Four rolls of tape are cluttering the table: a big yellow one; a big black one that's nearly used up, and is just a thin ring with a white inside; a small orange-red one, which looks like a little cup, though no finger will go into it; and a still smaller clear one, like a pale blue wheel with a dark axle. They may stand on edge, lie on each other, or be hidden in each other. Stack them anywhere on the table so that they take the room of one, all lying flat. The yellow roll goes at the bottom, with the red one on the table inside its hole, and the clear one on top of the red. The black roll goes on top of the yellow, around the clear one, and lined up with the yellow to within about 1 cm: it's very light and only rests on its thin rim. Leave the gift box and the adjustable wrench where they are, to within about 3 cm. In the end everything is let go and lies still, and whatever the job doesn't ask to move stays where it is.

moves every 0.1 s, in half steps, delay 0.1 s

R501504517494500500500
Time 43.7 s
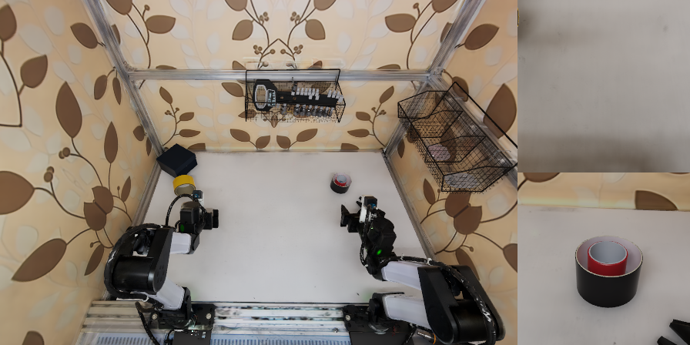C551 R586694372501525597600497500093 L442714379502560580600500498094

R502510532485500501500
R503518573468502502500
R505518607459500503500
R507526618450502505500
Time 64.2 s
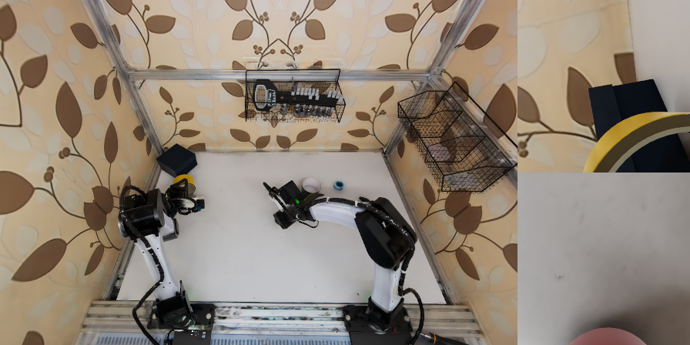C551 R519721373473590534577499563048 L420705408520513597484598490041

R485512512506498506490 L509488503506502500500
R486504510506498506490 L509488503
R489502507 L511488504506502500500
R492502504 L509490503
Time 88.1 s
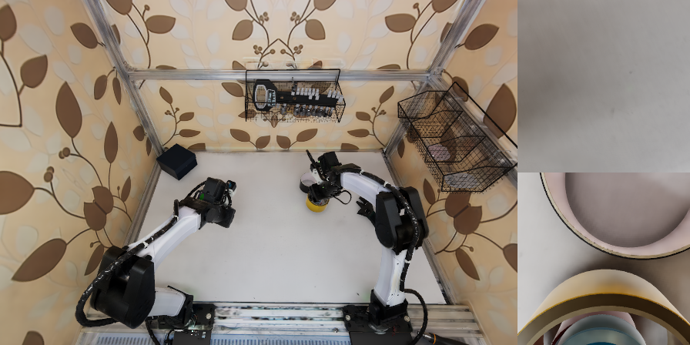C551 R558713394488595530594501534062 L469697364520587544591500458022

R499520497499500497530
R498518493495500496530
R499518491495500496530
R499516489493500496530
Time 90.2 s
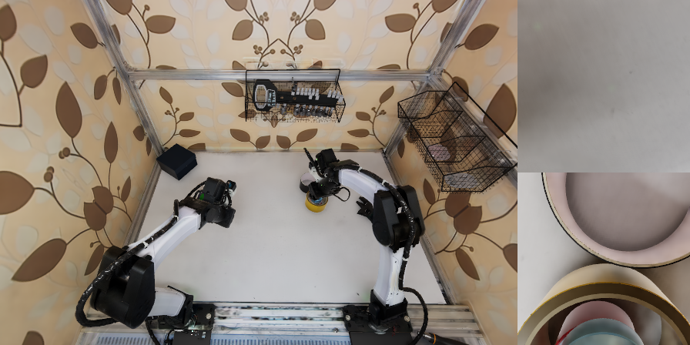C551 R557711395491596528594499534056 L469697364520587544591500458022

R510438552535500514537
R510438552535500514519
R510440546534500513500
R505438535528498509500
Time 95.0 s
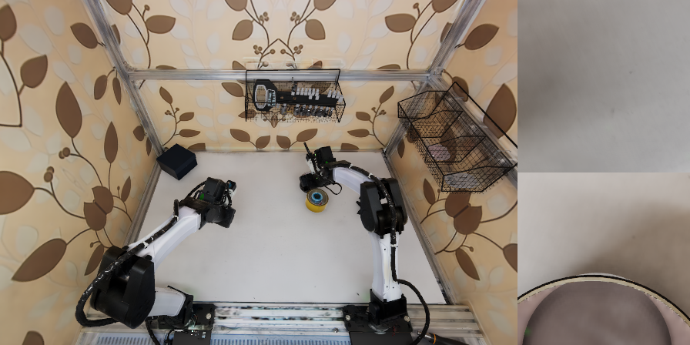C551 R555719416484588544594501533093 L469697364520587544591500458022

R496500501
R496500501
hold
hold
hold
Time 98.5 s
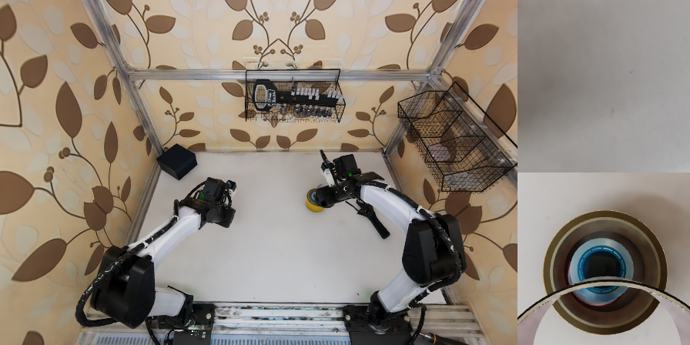C551 R562696383485589544594500534080 L469697364520587544591500458022

R502492494
hold
R501504496
R501504498
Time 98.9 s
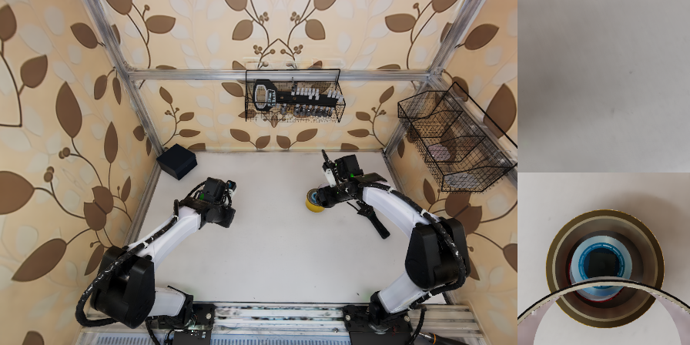C551 R562694382484588545594500533080 L469697364520587544591500458022

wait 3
R494500519
R486500535
R479504558
R474514573
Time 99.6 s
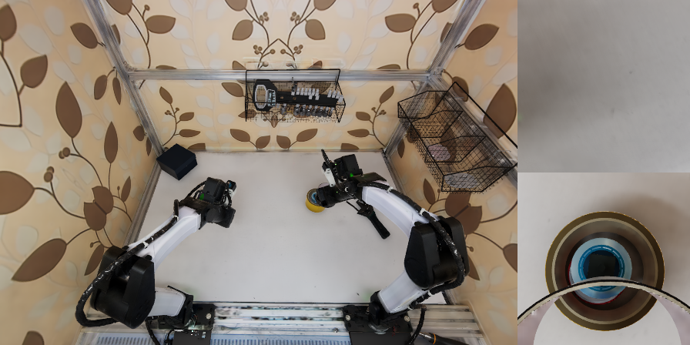C551 R561694384484588545594500533080 L469697364520587544591500458022

R481538557
R487556538
R493558521
R496560513
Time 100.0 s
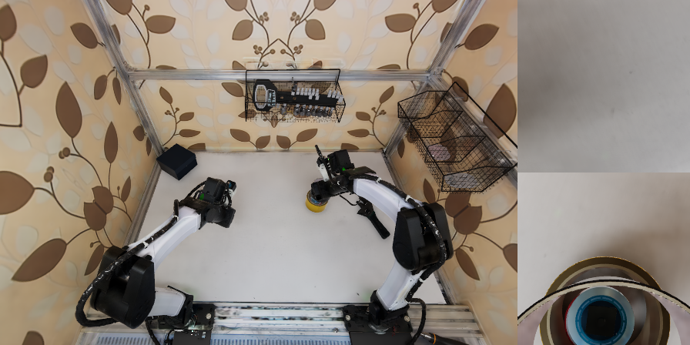C551 R559698391484588545594500533080 L469697364520587544591500458022

R497558508
R496550507
R497536509
R497526508
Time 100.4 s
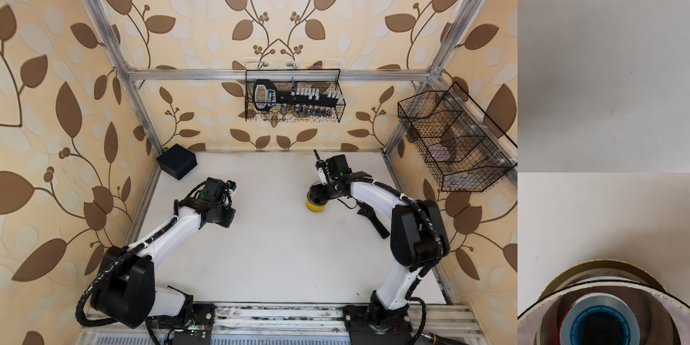C551 R559704392484588546594500533080 L469697364520587544591500458022

R496524505
R497524501
R498526499
R498526499
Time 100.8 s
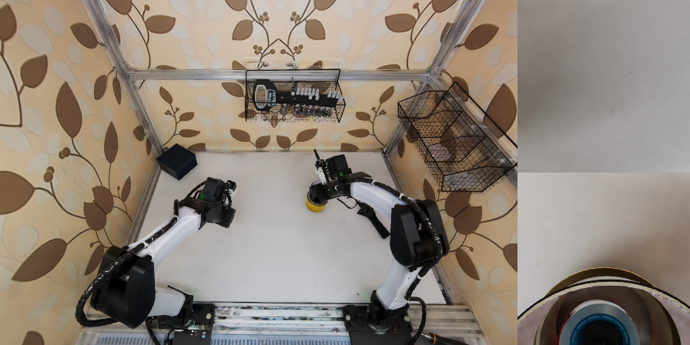C551 R558704393484587547594500533080 L469697364520587544591500458022

R500524500
R501516498
R500506500
hold
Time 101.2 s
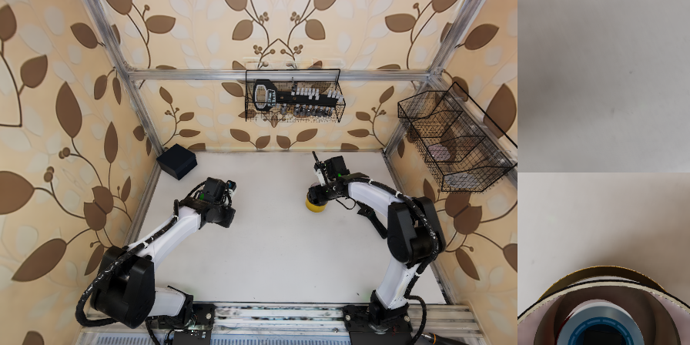C551 R558707392484588545594500533080 L469697364520587544591500458022

hold
R501500498500500500514
R501500498500500500514
R501500498500500500512
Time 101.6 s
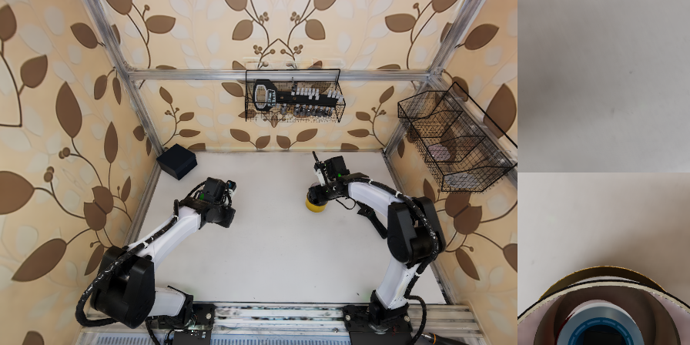C551 R558707392484588545594500533086 L469697364520587544591500458022

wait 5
R503486491
R507472479
R513450460
R520424446
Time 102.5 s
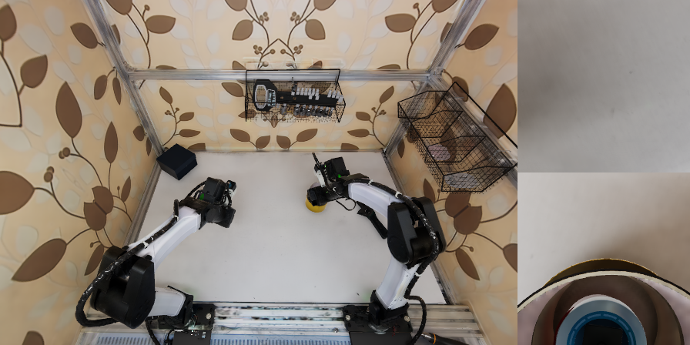C551 R559707391485589544594500533093 L469697364520587544591500458022

R523410436508500503500
R527414431509500503500
R533434414516500508500
R535446406526498511500
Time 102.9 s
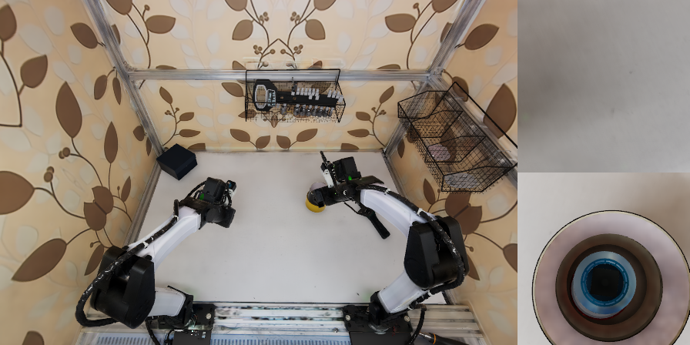C551 R561695382483585549594499533093 L469697364520587544591500458022

R531454413532498513500
R524448441538498513500
R513450475534498511500
R508462490527496509500
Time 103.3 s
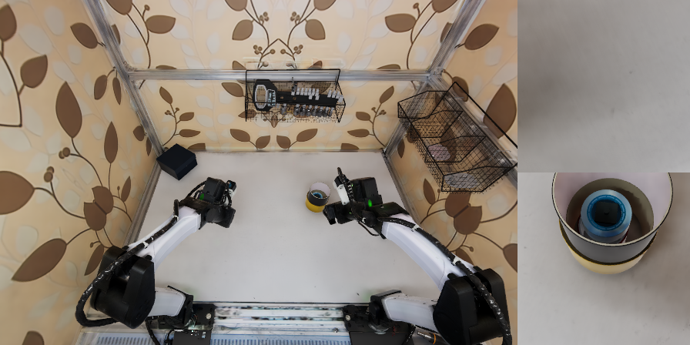C551 R567689366479577561595500532093 L469697364520587544591500458022

R503472503517496506500
R500480506511496504500
R499480508509496503500
R499482508509498503500
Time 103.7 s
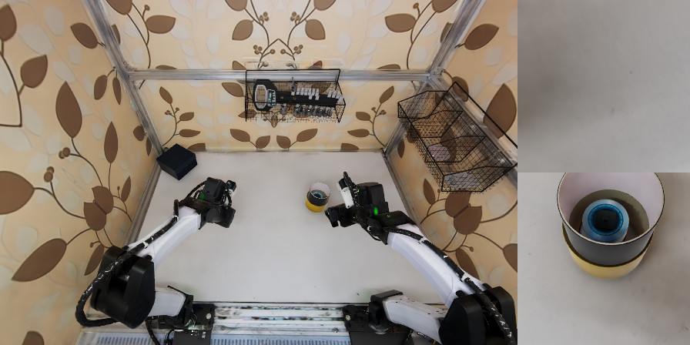C551 R567688365478574563595500532093 L469697364520587544591500458022

R500482506508498503500
R500482506508498503500
R501484504508498503500
R501486504506498502500
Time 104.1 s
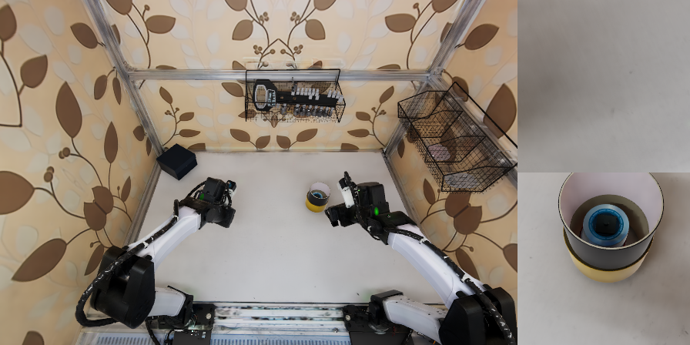C551 R567687366477572565594500533093 L469697364520587544591500458022

R499492504
hold
hold
hold
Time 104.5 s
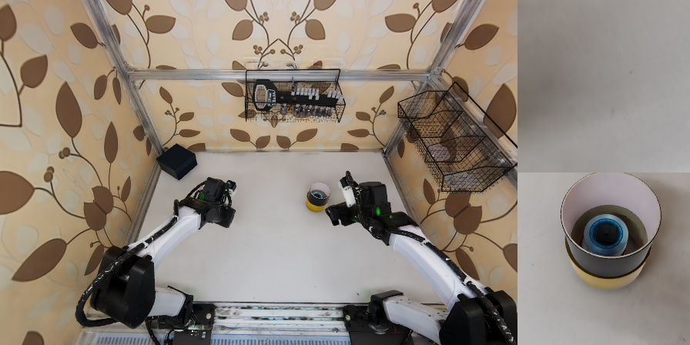C551 R567686366476571566594500534093 L469697364520587544591500458022

hold
hold
hold
hold
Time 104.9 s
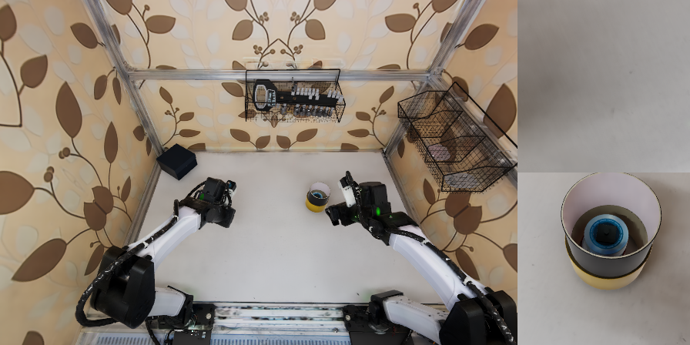C551 R567686366476571566594500534093 L469697364520587544591500458022

hold
hold
hold
hold
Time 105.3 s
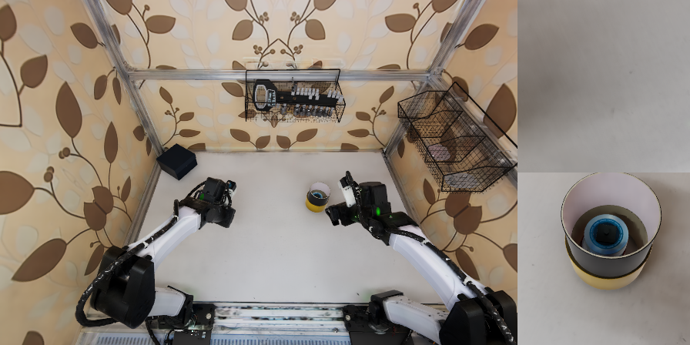C551 R567686366476571566594500534093 L469697364520587544591500458022

hold
hold
hold
hold
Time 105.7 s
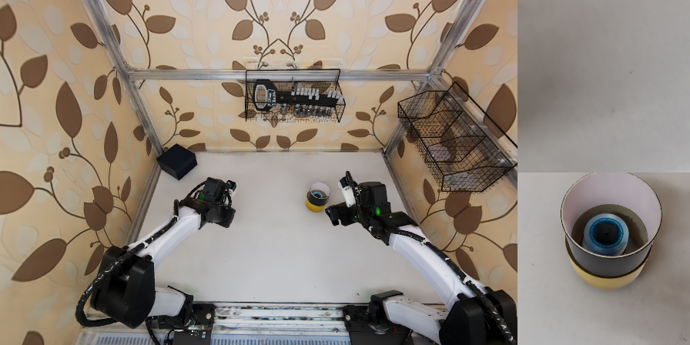C551 R567686366476571566594500534093 L469697364520587544591500458022

done
